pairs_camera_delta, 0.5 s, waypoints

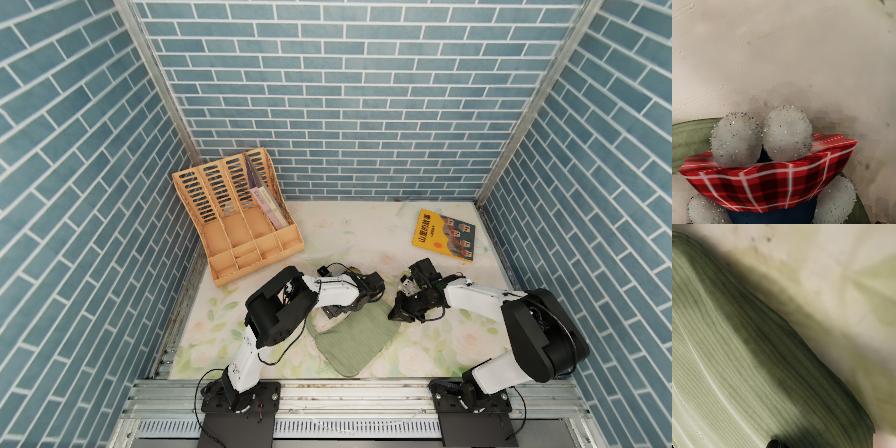R 176 289 862, -57 54 61, 81 50 31, 3. L -8 247 923, -32 20 93, 76 -52 38, 78. Camera 882, 1 -64 -77

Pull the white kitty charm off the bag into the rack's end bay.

R: position x=+16 y=+25 z=+4 rotation rx=-2.7 ry=+3.2 rz=-2.5 grip=+1 | L: position x=+0 y=+0 z=+1 rotation rx=-0.2 ry=-0.1 rz=+0.2 grip=-41
